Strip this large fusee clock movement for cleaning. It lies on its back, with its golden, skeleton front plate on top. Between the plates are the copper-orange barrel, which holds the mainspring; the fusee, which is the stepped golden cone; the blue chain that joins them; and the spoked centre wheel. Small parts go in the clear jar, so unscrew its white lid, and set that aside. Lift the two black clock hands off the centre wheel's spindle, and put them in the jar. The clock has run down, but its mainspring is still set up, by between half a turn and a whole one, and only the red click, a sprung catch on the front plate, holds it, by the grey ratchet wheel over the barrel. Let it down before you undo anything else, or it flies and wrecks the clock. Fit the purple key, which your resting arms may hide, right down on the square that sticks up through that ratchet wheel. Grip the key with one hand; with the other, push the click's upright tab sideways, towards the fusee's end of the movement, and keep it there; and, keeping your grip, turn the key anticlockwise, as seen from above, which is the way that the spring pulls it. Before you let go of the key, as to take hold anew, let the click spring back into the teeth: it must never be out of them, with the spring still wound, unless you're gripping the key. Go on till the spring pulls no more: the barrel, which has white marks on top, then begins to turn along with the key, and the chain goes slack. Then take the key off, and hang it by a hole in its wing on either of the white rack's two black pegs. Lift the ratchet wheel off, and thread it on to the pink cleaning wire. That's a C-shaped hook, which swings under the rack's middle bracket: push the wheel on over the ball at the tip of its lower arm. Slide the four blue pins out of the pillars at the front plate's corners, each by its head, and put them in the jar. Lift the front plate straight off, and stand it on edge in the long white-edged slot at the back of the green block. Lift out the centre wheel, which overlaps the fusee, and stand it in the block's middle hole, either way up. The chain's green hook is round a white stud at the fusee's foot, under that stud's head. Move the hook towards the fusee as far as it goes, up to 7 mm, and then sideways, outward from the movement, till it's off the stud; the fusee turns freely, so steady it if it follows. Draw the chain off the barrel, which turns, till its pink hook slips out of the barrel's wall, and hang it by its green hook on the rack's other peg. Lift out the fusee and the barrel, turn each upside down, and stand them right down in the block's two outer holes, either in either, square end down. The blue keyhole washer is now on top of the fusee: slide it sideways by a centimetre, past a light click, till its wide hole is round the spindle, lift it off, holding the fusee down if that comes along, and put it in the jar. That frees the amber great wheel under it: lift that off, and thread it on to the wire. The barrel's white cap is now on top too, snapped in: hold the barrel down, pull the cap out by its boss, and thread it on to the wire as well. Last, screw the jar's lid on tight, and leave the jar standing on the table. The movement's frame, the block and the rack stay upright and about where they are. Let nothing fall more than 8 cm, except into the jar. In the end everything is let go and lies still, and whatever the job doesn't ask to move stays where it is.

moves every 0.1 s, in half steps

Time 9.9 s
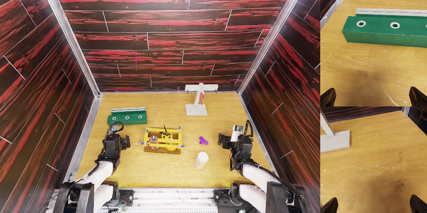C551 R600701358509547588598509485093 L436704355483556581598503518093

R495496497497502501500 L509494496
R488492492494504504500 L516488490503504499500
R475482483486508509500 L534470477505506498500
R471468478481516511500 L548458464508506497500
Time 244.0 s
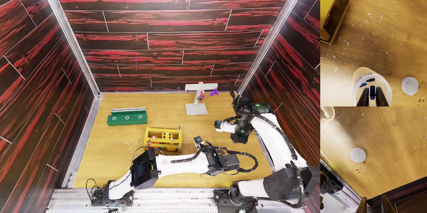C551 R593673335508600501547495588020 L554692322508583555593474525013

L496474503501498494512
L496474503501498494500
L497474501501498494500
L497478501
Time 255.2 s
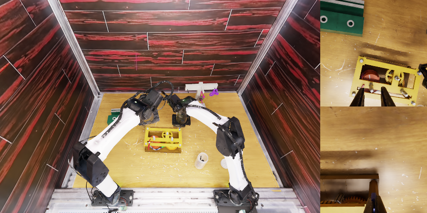C551 R529700372500599513600501495005 L486667362503590544598488518019

R502498530510502498496
R502498521508502497496
R502498514506502496496
R500500496
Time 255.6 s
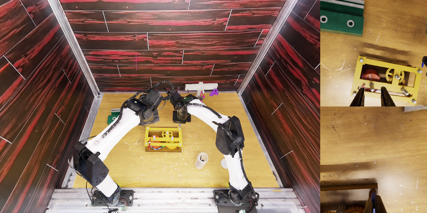C551 R531698378500598521600501492005 L486667362503590544598488518019

R494510477494496499496
R495514470489496499496
R498514474489496499496
R497510476491498500496
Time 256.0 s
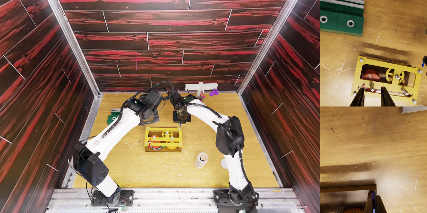C551 R531699378501598521600500492005 L486667362503590544598488518019

R496508478491498500496
R496506482493498501496
R497500489
R498500495
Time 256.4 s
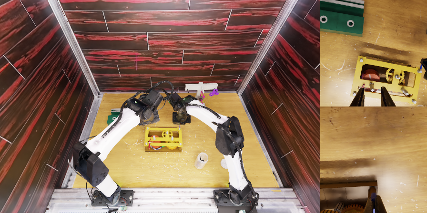C551 R530700376501598518600500493005 L486667362503590544598488518019

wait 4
R500498504
R501496507
R500490513
R500484518
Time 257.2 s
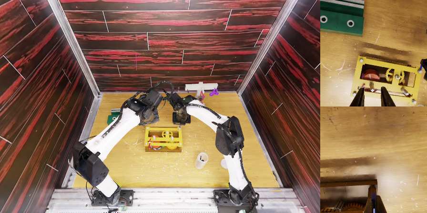C551 R530699376501598517600500493005 L486667362503590544598488518019

R501470521
R503466520503500499496
R513464497506498496496
R521462477512498495496
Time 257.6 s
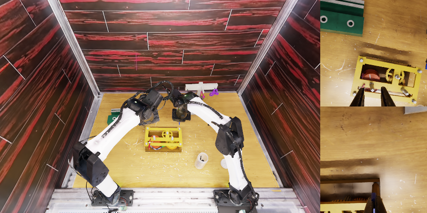C551 R530694376500598519600502494005 L486667362503590544598488518019

R533454454521498495496
R535432448532500499496
R525424456539500502496
R523428464544502502496
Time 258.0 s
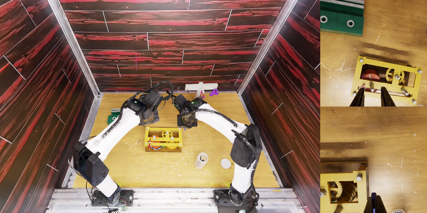C551 R536687364501596527600500497005 L486667362503590544598488518019

R524444465545504500496
R529454461543506500496
R530456459545506500496
R530452459546508501496
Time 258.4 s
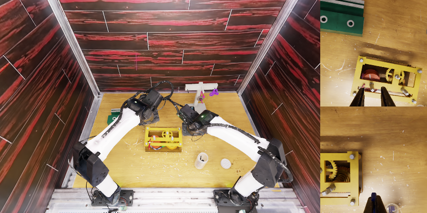C551 R541682352501591541600499499005 L486667362503590544598488518019

R532456460546508501496
R533462458546508501496
R534472455546510501496
R534476455546512501496
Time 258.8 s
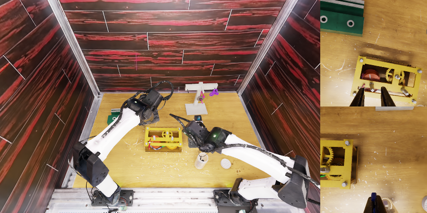C551 R546679339500582557600499501005 L486667362503590544598488518019

R534484455546512501496
R535488462546514503496
R534492468543514504496
R527486482536516505496
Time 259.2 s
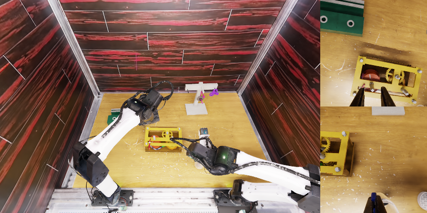C551 R550681329500572569600498503005 L486667362503590544598488518019

R523486489531514505496
R522490493527514505496
R522494491524512501496
R521492495521512502496
